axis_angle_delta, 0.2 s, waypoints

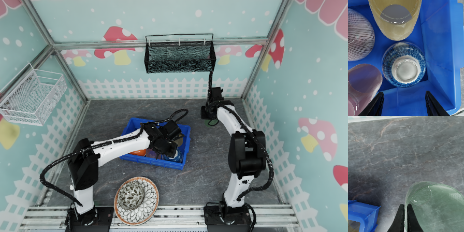R 467 -257 157, 53 7 -84, -1 -100 -9, 4. L 266 -45 114, 22 -20 -96, -37 -92 10, 56. Camera -129 -76 880, 63 0 -77, -1 -100 -1

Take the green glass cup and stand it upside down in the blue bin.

right position: -2.0 1.3 3.2; rotation: 0.97 -0.26 -0.05 13.5; gripper: 0.0
left position: 2.3 0.1 6.0; rotation: -0.91 -0.19 0.38 17.5; gripper: 5.5
